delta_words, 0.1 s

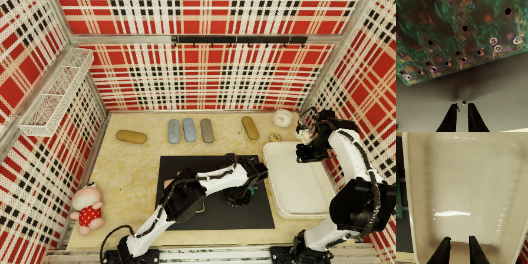R 430 720 452, -2 99 16, 99 0 12, 19. L 160 867 330, -5 100 -8, 93 1 -37, 14. Camera 895, 1 77 64, 100 -1 0

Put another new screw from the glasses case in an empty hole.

R right 0 tipaway 0 open 1 L right 2 down 3 away 2 tipaway 0 close 1
